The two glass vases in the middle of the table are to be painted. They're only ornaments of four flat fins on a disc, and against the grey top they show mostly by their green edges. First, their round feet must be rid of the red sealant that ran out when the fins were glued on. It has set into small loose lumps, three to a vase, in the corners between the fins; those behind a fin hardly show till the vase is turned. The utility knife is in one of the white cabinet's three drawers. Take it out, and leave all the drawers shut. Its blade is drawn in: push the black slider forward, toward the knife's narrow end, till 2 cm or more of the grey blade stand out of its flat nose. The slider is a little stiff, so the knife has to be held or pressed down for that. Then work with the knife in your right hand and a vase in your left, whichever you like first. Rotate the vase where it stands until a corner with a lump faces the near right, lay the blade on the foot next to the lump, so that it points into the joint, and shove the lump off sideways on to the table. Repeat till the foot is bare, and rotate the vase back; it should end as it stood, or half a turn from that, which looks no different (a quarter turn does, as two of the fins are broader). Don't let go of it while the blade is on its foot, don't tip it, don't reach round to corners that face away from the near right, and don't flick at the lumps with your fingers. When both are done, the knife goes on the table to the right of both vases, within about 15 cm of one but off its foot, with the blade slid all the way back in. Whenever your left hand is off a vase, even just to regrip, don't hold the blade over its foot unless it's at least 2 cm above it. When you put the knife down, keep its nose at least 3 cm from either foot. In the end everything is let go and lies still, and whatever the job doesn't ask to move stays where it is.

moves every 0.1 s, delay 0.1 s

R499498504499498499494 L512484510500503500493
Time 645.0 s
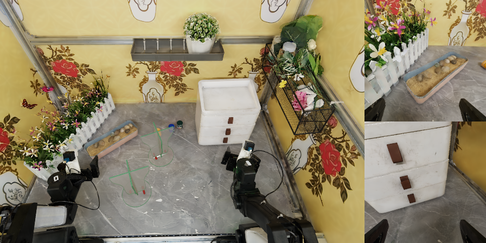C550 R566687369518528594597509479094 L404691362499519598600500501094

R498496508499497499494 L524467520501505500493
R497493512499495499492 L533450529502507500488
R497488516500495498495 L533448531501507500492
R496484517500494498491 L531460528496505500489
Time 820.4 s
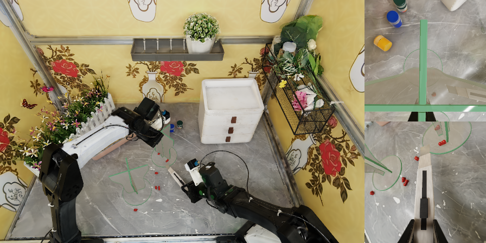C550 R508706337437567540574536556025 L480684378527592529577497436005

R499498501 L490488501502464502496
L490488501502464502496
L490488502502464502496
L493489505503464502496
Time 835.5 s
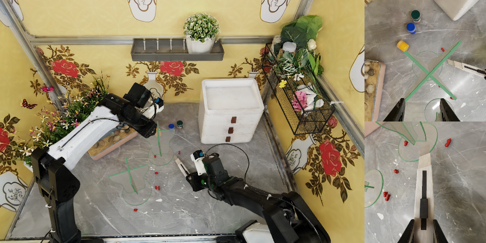C550 R513708348444570545582537544025 L473667380527591533571504430043

L501512498501548506500
L500511496500543505500
L502506495500534502500
L502504495500527501500
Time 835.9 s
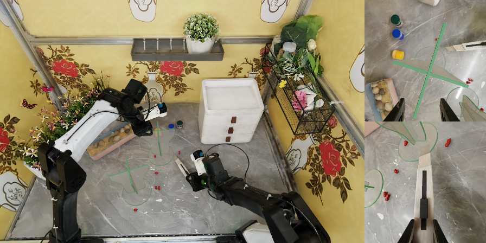C550 R513708348444570545582537544025 L472670382531593522539509409043

L502503494499519500500
L503502495498514499500
L503502496498509498500
L503502496497506498500
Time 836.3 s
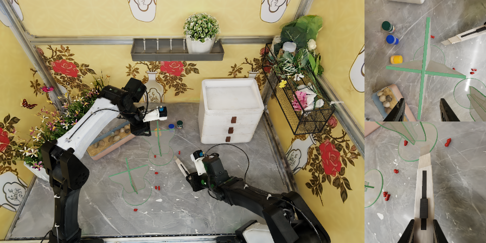C550 R513708348444570545582537544025 L471671382532593517519511402043

L503502497497504497500
L504502497497503497500
L503502498498502497500
L502501499
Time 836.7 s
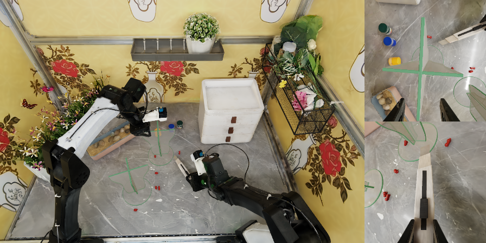C550 R513708348444570545582537544025 L472671381533593514515510402043

hold
hold
hold
hold
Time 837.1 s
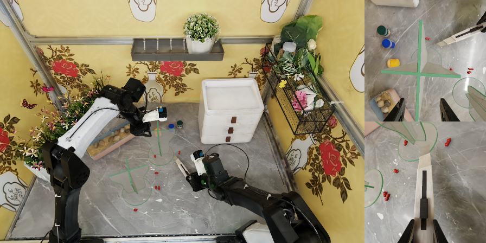C550 R513708348444570544582537544025 L472671381535593513514508401044

L501507504499501502500
L501513508497502503500
L503521507496502503500
L502523503495502504500
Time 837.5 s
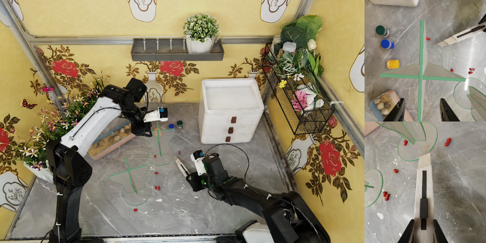C550 R513708348445570544582537544025 L473673382534593511513507401044

L501520499495502503500
L501512498497501502500
L502511498497501502500
L502509498497501502500
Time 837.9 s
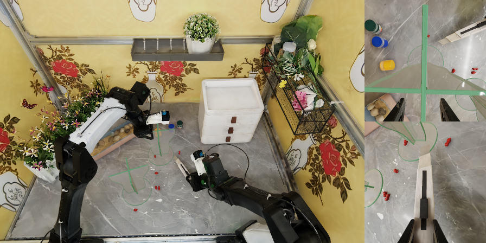C550 R513708348445570544582537544025 L473680383532594507512503401044

L503511498497501502500
L503511498497501502500
L503508497
L503507498498501501500
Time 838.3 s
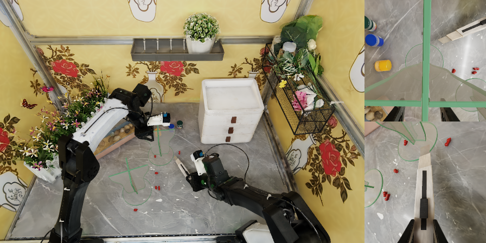C550 R513708348445570544582537544025 L473683383531595504512500401044

L503507498
L502507498
L502504498
L502502498
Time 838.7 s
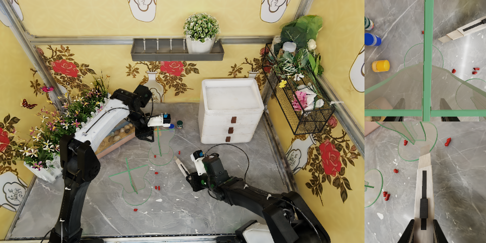C550 R513708348445570544582537544025 L473685384530595503512499401044

L502502498
L502502498
L502502498
L502502498
L502502498
L502502498
L501501498
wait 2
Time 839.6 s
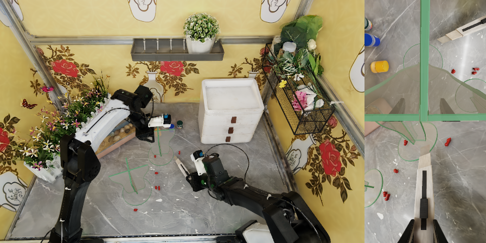C550 R513708348445570544582537544025 L474685383530595502511499401044

L500500500500500501460
L500500500500500501460
L500500500500500501478
hold
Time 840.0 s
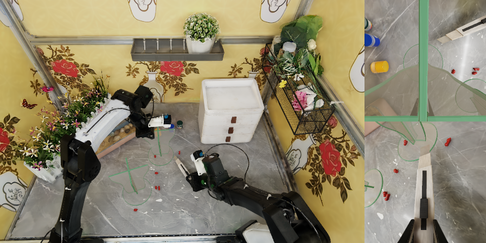C550 R513708348445570544582537544025 L474685383530595502511499401005

hold
hold
hold
hold
hold
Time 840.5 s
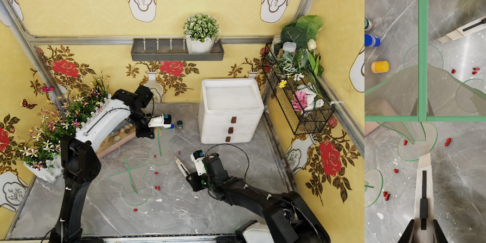C550 R513708348445570544582537544025 L474685383530595502511499401005

hold
R503490495499500500490 L500496500
R506480490498499501490 L500492500
R506468490494497505490 L501487500501500499496
R504460493491494510490 L500482500
